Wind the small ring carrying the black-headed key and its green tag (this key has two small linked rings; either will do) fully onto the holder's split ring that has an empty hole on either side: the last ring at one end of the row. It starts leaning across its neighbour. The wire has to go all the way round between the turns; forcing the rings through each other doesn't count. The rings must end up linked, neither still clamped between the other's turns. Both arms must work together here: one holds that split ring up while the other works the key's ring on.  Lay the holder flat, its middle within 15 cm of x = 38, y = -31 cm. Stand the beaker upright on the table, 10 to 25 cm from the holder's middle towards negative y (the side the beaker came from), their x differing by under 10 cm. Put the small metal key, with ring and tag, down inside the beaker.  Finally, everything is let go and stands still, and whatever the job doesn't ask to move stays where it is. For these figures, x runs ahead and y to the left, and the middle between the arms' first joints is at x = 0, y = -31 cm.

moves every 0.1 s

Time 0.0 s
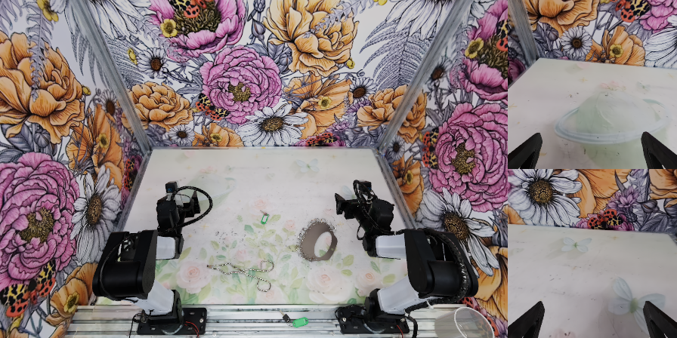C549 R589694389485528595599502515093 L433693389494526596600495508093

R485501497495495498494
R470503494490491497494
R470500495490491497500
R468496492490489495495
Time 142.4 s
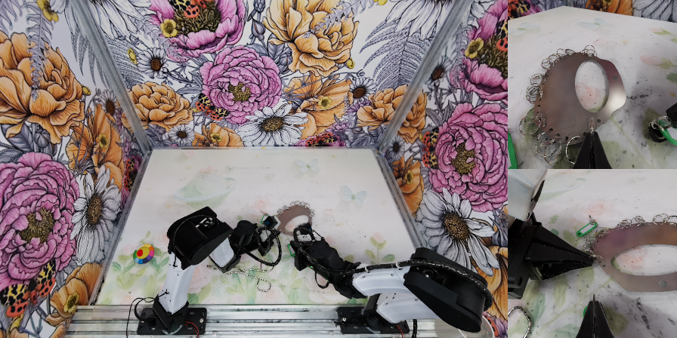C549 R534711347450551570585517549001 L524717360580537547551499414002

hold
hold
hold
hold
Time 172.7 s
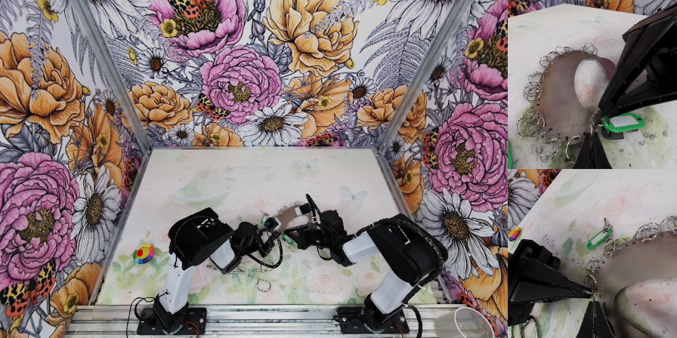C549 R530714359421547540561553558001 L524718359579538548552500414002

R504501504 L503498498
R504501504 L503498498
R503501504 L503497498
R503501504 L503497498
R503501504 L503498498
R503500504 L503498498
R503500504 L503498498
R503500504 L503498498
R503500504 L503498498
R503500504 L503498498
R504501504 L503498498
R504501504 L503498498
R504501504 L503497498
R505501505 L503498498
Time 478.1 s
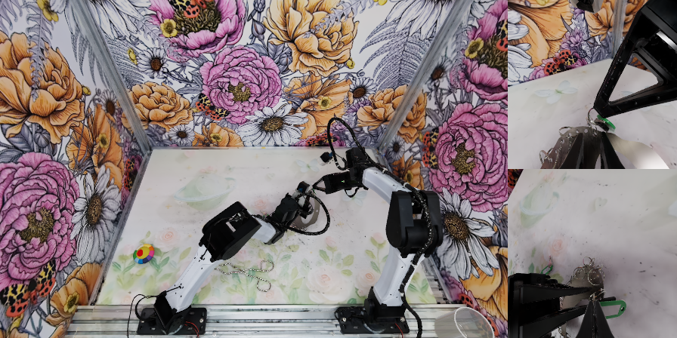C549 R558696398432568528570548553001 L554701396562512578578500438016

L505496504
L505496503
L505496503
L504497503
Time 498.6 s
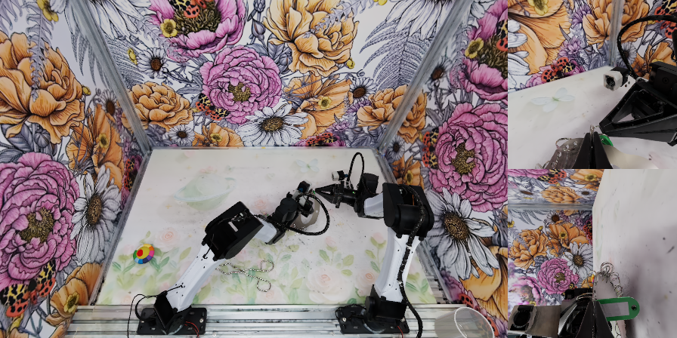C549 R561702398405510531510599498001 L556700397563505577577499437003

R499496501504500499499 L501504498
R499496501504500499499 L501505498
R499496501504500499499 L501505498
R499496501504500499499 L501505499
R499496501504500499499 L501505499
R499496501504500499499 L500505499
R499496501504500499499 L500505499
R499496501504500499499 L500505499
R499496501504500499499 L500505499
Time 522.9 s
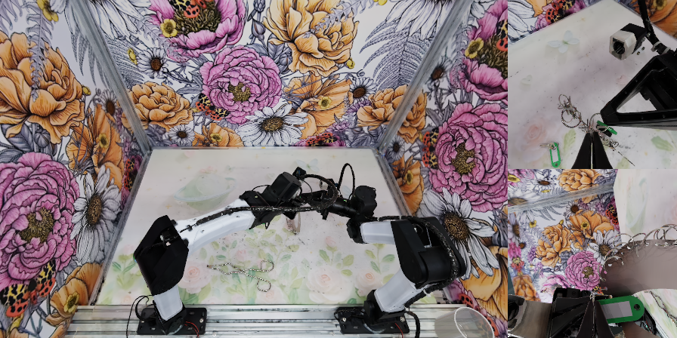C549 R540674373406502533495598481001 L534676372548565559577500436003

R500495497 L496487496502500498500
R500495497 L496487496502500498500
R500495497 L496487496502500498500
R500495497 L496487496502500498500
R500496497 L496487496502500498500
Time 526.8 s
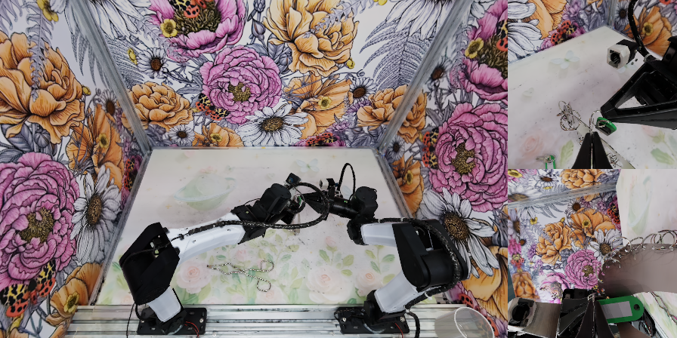C549 R539673371406501533495599484001 L533674370556548567577499436003

R500500502 L502497504509500494500
R500500502 L502497504509499494500
R500500502 L502496504509499494500
R501500503 L502495503509499494500
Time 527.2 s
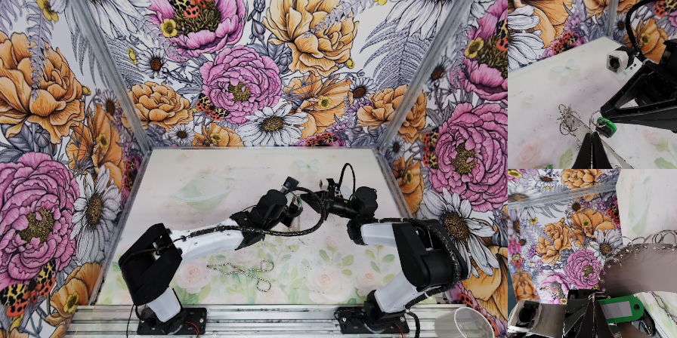C549 R539673371406501533495599484001 L533674370559540571577499436003

R500500502 L501495503509500494500
R500500502 L501495504509500494500
R501499502 L502495504509500494500
R501499502 L503495503509500494500
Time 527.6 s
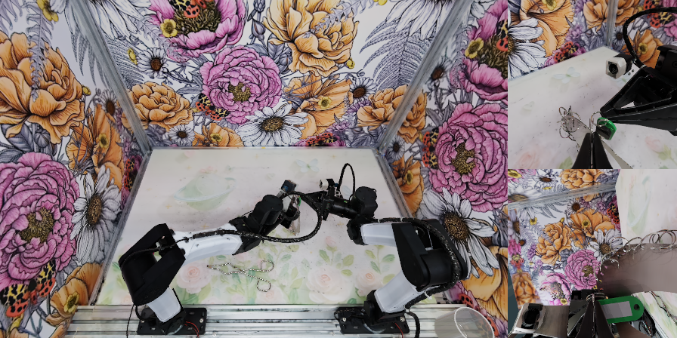C549 R539673371406501533495599484001 L533674369561532573577499436003

R501499502 L504496503507500495500
R501499502 L503497503505500497500
R501499502 L504498504503500498500
R501499502 L503502503
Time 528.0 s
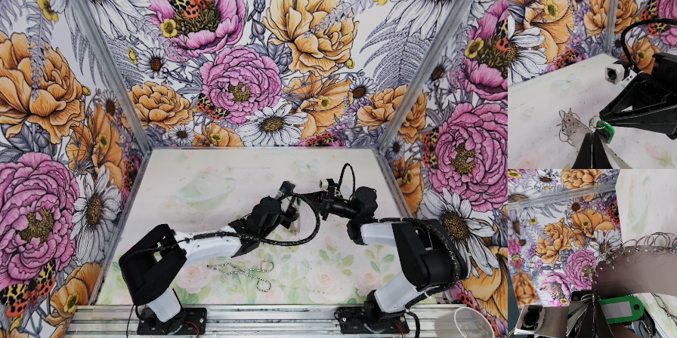C549 R539673371406501533495599484001 L533673369562527574577499436003

R501499502 L503502503
R501499502 L504502503
R501499502 L504503503
L504503502
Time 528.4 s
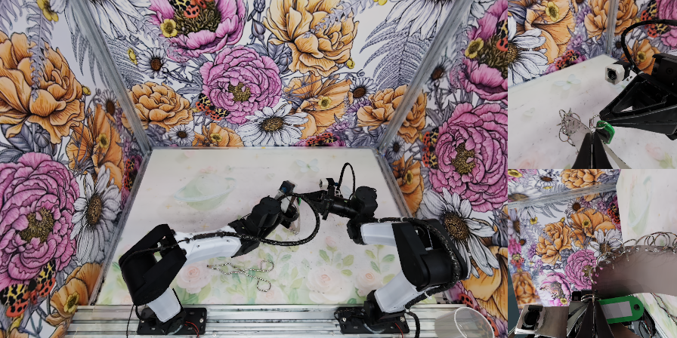C549 R539673371405501533495599484001 L533672370561526574577499437003

L504504502
L504504502
L504504502
L504504502
L504504502
L504504502
L504504502
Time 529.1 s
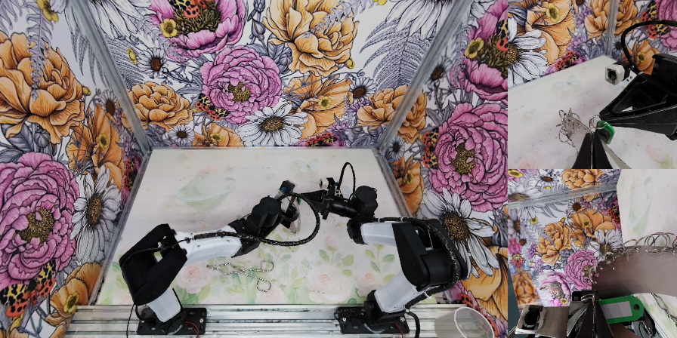C549 R539673372406501533495599484001 L533672370561525575577499437003

L503504501
L502504501
L502502500
L501502500
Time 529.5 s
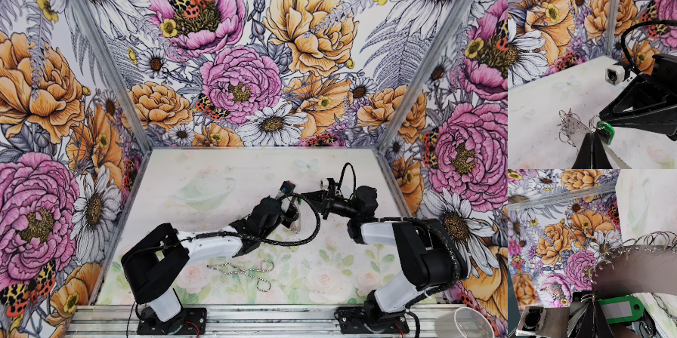C549 R540673372406501533495598483001 L534673370561525575577499437003

L501502500
L501502500
L501502500
L501502500
L501502500
L501502500
L501502500
L501502500
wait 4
L501500500502500498500
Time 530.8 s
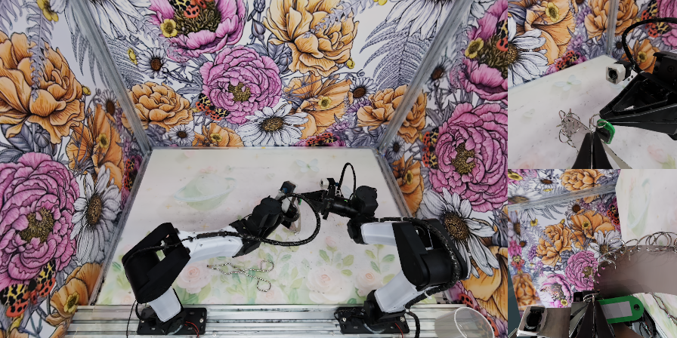C549 R540673372406501534495598483001 L534673370561525575577500437003

R500500500499500500499 L501500500504500497500
L500500500506500495500
L499501499507500495500
L499500499508500494500
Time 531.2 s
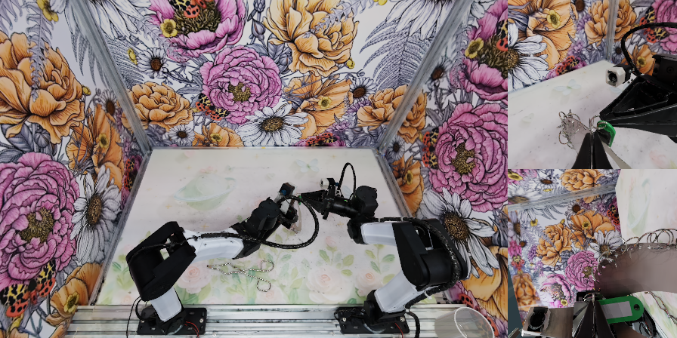C549 R540673372406501534495598483001 L534674371562519576577500437003

R500500500499500501499 L500499499508500494500
L500497499508500493500
L500496499509500493500
R500500499499499501499 L499496498509500493500
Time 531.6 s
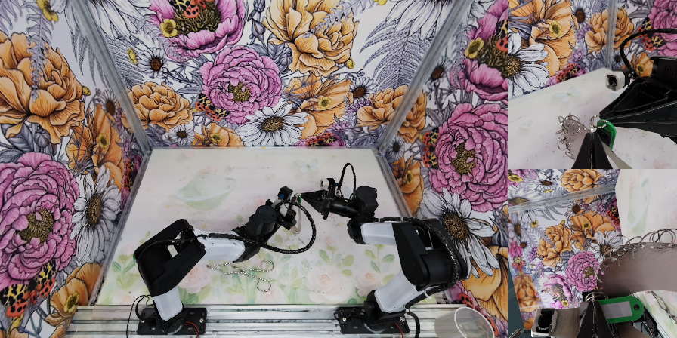C549 R540673372406501534495598482001 L534675371563511577577500437003

R500500499 L499496498509500492500
L499495498509500492500
R499501499 L499495498509500492500
L499494498508500493500
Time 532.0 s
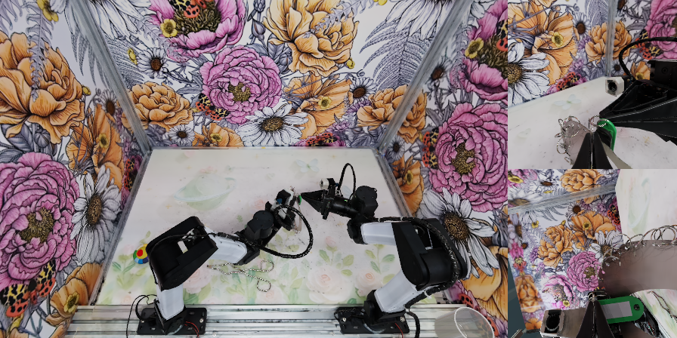C549 R540673372406501534494598481001 L535675371563501577577500437003

R499501499499499501499 L498494497508500493500
L498494497509500492500
L498495497509500492500
R500501498 L498495497507500494500
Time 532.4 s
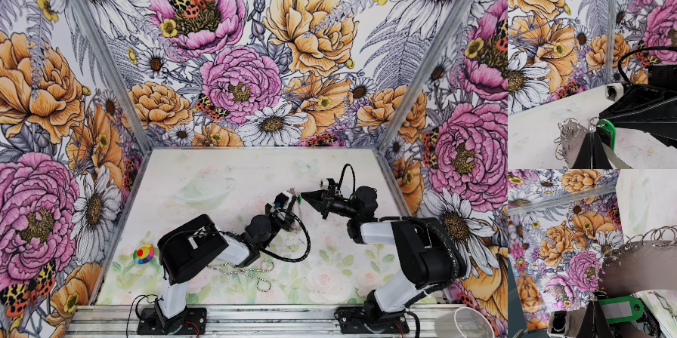C549 R540673373406500534493598481001 L535675372563491577578500437003

R499501498 L498494497504500496500
R499501498 L498494496502501498500
R499502498 L498496497
R500503498 L498497497
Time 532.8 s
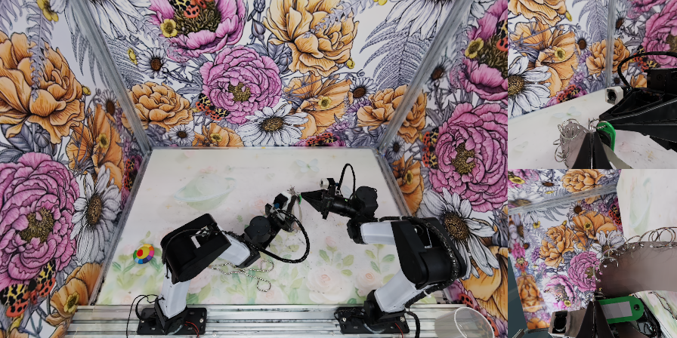C549 R540673373406500534493598481001 L535674372563488577578500437003

R500502498 L498498497
R500502498 L499499497
R500502498 L499499497
R500502498 L499499497
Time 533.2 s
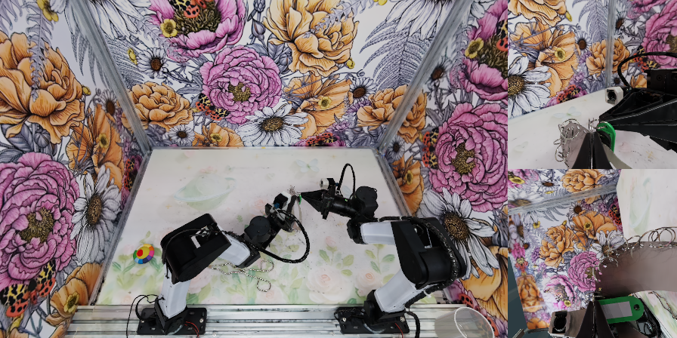C549 R540673373406500534493598481001 L535674372563488577578500437003

R500502498 L498499497
R499502498 L499499497
R499502499 L499499497
R500502499 L499499497
R500502499 L499499497
R500502499 L499499497
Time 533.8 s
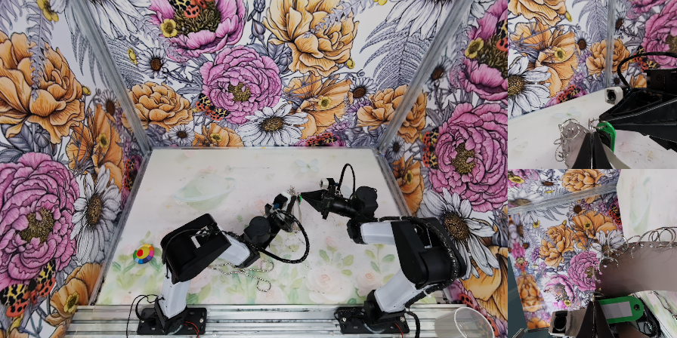C549 R540673372406500534493598481001 L535674371563488577577500437003

R500502499 L499498497
R500502500 L499498498
R500502499 L500498499
L500497499
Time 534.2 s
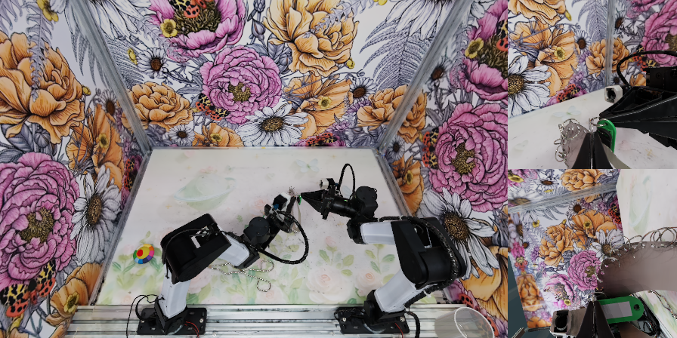C549 R540673372406500533493598481001 L534675371563488577577500436003

L500496499
L500496499
L500496499
L500496499
L500496499
L500496499
L500496499
L500497499
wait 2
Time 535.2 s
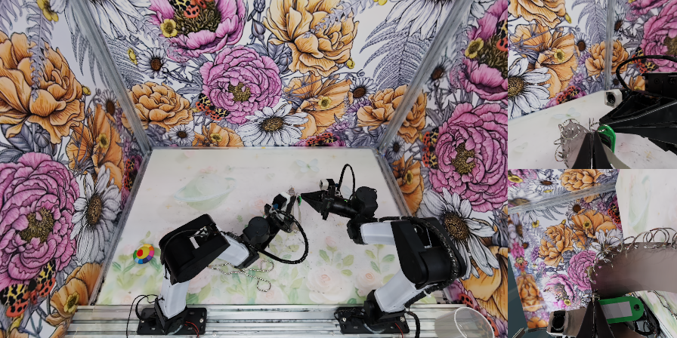C549 R540673372406500533493598480001 L534673371563487576577499436003

L501502500
L501502500
L501502500
R500501501 L501502500498500502500
L501503501496500503500
R501502501 L501504501495500504500
R501503502 L501505501494500505500
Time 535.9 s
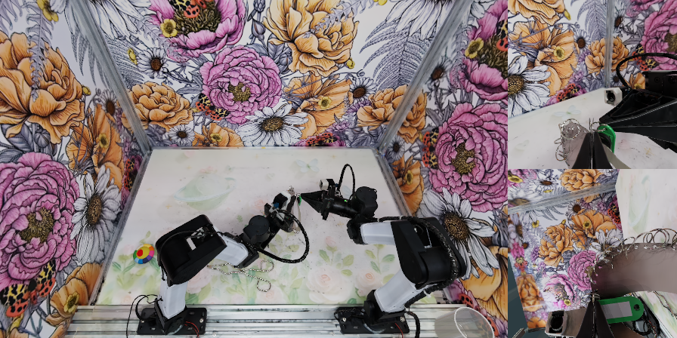C549 R540674372406500533493598480001 L534673371564491577577500436003

R501505502 L502506502493499505500
R501505502 L503507503492499506500
R502505503 L504507504491499505500
R503504504 L504506506491499505500
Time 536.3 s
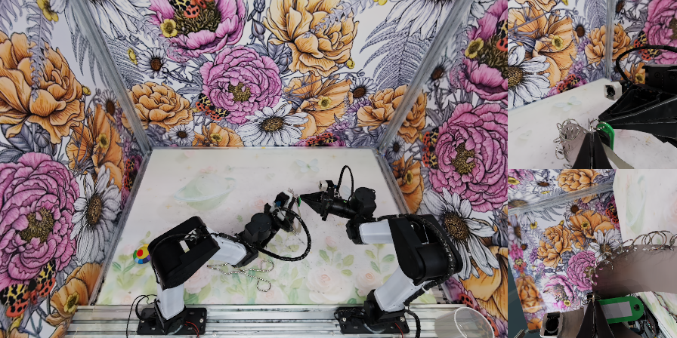C549 R540676372406501533494597479001 L534676371564501577577502436003

R504504505 L505505507491499505500
R505503506 L506505507491499505500
R506503506 L506505508490499505500
R507502508 L507505509490499505500
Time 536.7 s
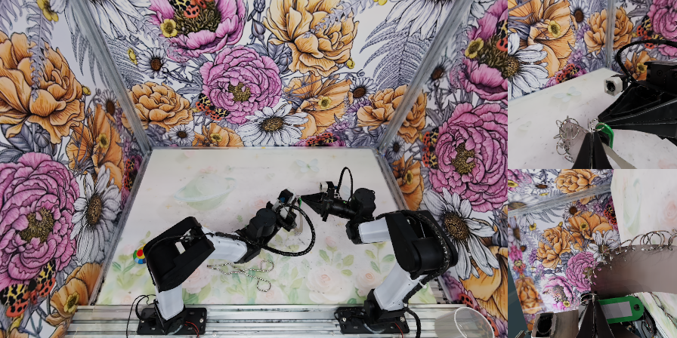C549 R541679374406501533494597478001 L535678372563511577577502436003

R507502509503500501499 L507505509490499505500
R507501510503500501499 L508505510490499505500
R507499511503500501499 L508504511490499505500
R508498513504500500499 L507504512491499505500
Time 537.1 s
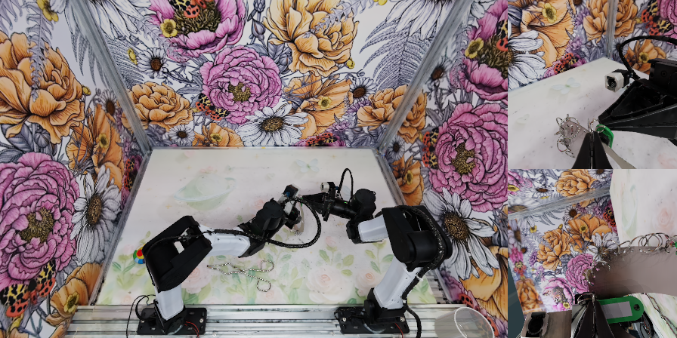C549 R543681376406501534493597478001 L537680374562522575577502436003

R508499513503499500499 L507506512491499505500
R509501513 L508507512491499505500
R510502514 L509508513491499505500
R510502513 L509509515492499505500
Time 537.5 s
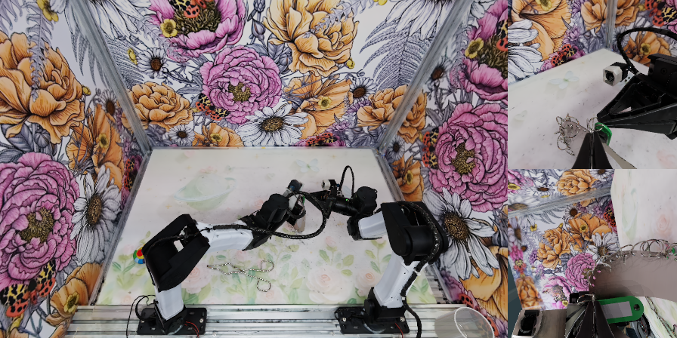C549 R545682378405500532493598480001 L539680376561530573576502435003

R510503514 L510511516492498504500
R510504514 L509511515493498503500
R509504513 L508511514494498503500
R507503510 L506510512495498502500
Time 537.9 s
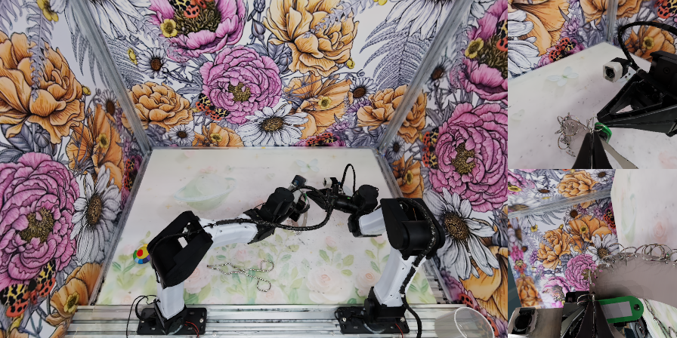C549 R547683381405500532494598481001 L542681379560536571576502435003

R507502510 L507510512496498501500
R508502511 L507510512497498500500
R508502511 L507509513498498500500
R507501511 L507509512
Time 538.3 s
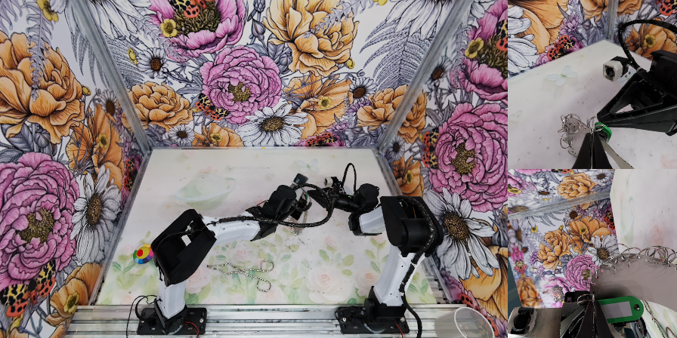C549 R548684383405500532494598480001 L543682381560538571576501435003

R506501509 L506508510
R505500508 L505508509
R504500507 L504507508
R504499507 L503507508
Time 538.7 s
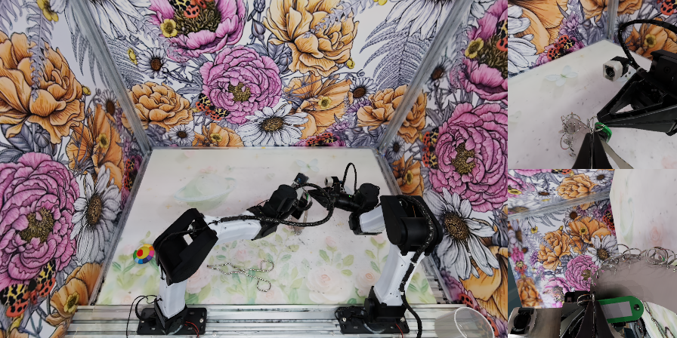C549 R549684383405500532494598480001 L544682381560538571576501435003

R504499507 L503507508
R504499507 L503507508
R504499506 L503507508
R504499506 L503507508
R503499505 L502507506
R501498504 L500506504
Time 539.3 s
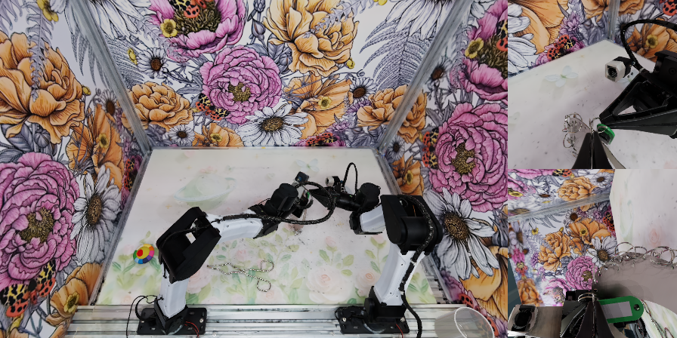C549 R550684384406500533493598480001 L544683383559538571577500436003

R500498503 L500504501
R500498503 L500504501
R500498503 L500503500
R500498503 L500503500
R500498503 L499503500
R500498503 L499503500
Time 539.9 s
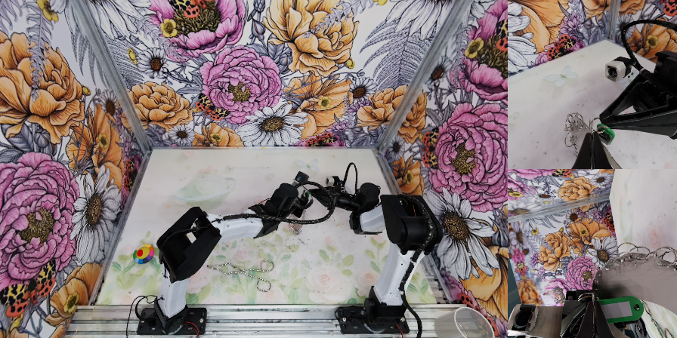C549 R550684384406500533493598480001 L544683383559538571577500436002

R500498502 L499503500
R500499501 L500504500
L500503500
L500503500
L500503499
L500503499
L500503499
L500503499
L500503499
L500503499
L500503499
L500503499
L500503500
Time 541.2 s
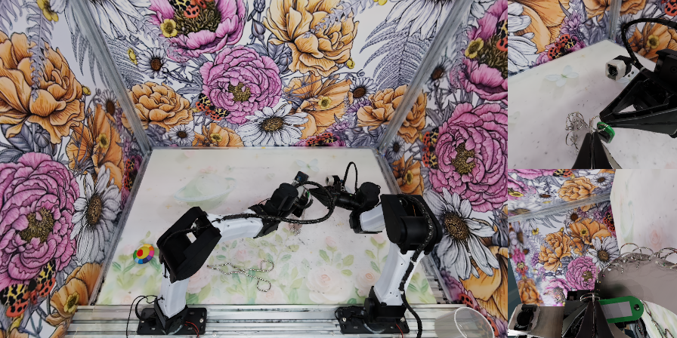C549 R550684385406500533493598480001 L544683383559538571577500436002

L500503500
L500502500
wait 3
L500502500499500501514
L500502500499500501506
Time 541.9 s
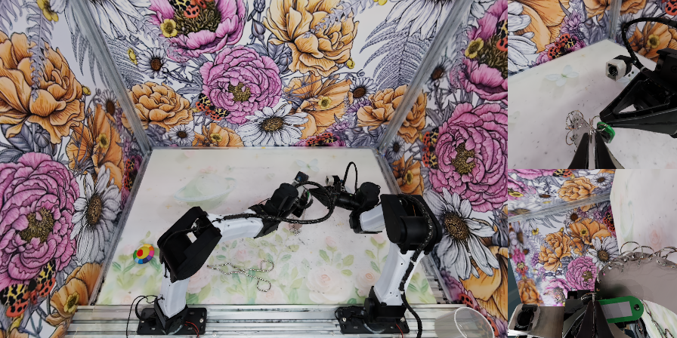C549 R550684385406500533493598480001 L544683383559538571577500436009

hold
hold
hold
hold
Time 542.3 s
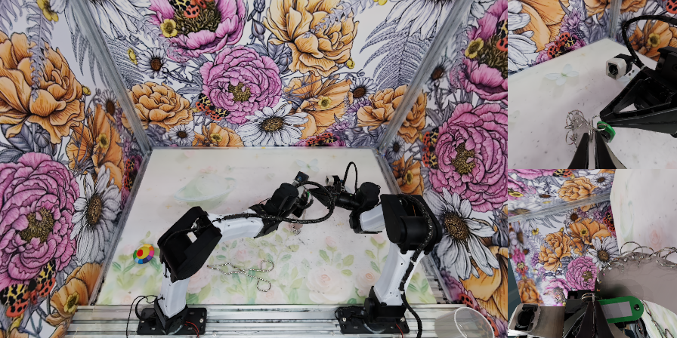C549 R550684385406500533493598480001 L544684383559539571577500436007

hold
hold
hold
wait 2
L500499500499500500500
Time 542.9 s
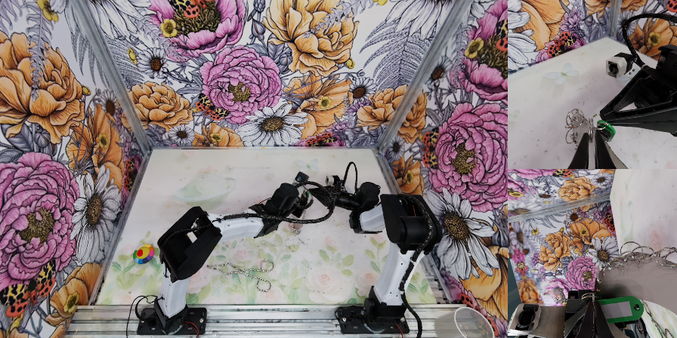C549 R550684385406500533493598480001 L544684383558539571577500436007

R500499500 L500498500498500501500
R500499500501500500499 L500498500497500503500
L500499500496500504500
R500499500502500499499 L499501499494500505500
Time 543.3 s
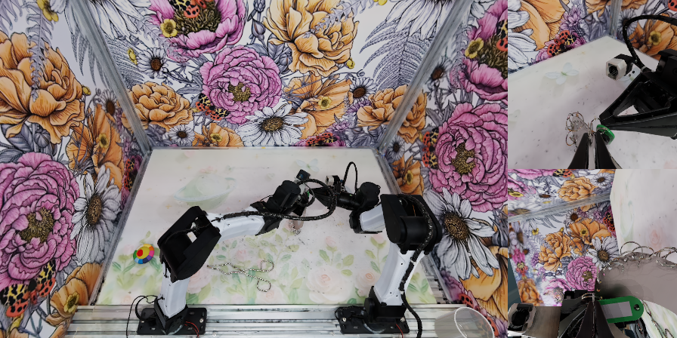C549 R550684385406500533493598480001 L545683384557542570577500437007

L498503498493500506500
L498505497492500507500
L497506497491500507500
R500498500503500498499 L497508497491500508500
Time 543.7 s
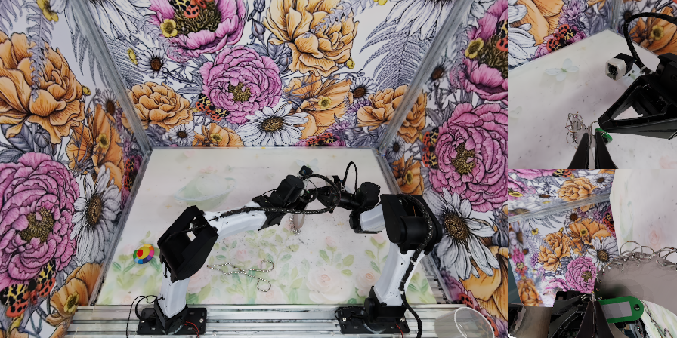C549 R550684385406500533494598481001 L545681384555548568578500437007

R500498500503500498499 L497510497490500508500
R500498500 L496512498489501509500
R500496499 L496512497489501510500
R500495499 L495511498488500510500
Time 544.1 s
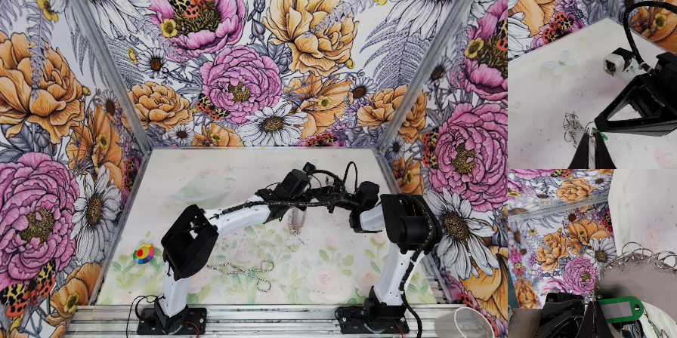C549 R550685385406501533495598481001 L546680384552557564577500436007

R500494499503501499499 L493511498488500510500
R500493499503501499499 L492512498488500510500
R500493499504500499499 L491513498488499511500
R500493499504500499499 L491513498487499511500
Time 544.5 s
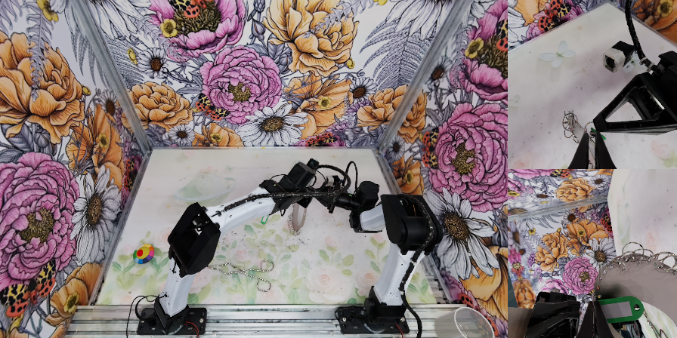C549 R550686385406502533496598481001 L547680384548566558577500436007

R500493499504500499499 L491513498487499511500
R500493499503500499499 L490513497487499511500
R500492499503500499499 L488513497488499511500
R500492499504500499499 L488514496488500510500
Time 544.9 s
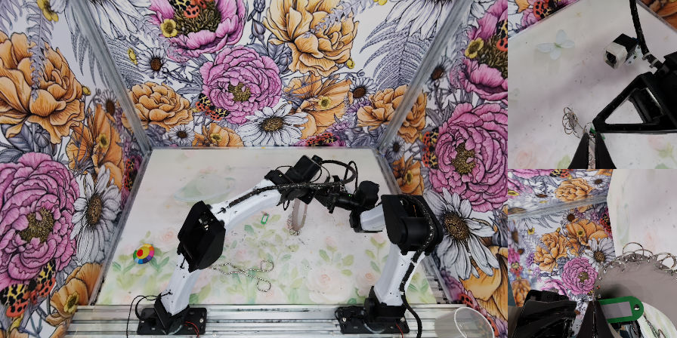C549 R550686385406503533496598482001 L548679385543574552577500436007

R500492500504501499499 L488514496488500510500
R500492500504501499499 L489513496489499510500
R500491500504500499499 L490512496489499509500
R500492499504500499499 L489512495490499509500
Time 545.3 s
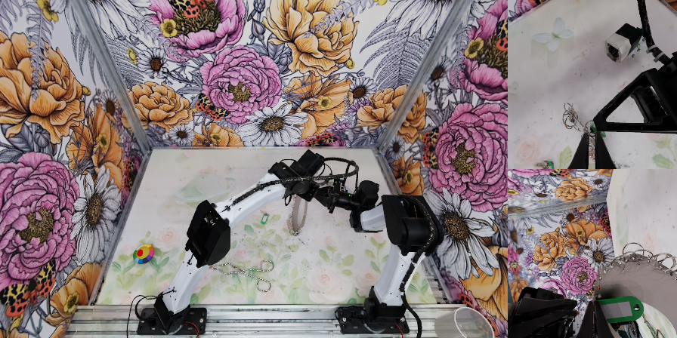C549 R550686385406503533497598483001 L548680385538580546577500436007

R500492499504500499499 L489512495490500509500
R500491499504500499499 L489512496491499508500
R500491500504500499499 L489511497491499508500
R500491500504501499499 L488512497493499507500
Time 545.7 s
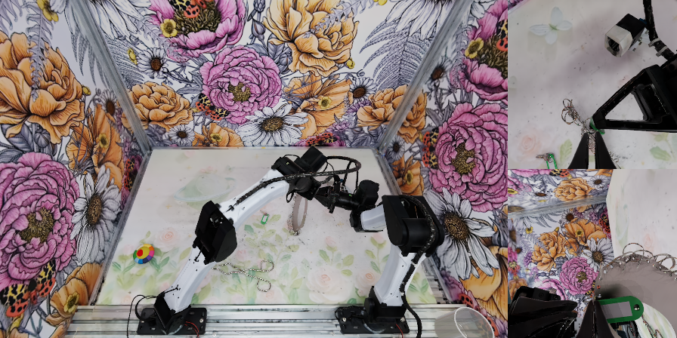C549 R550686385406503533498599484001 L548680384535584542577500436007

R500491500504501499499 L489511497494499505500
R500491500504501500499 L489511497495499505500
R500492499503500500499 L491509498496499503500
R500492499503500500499 L493508500497499503500
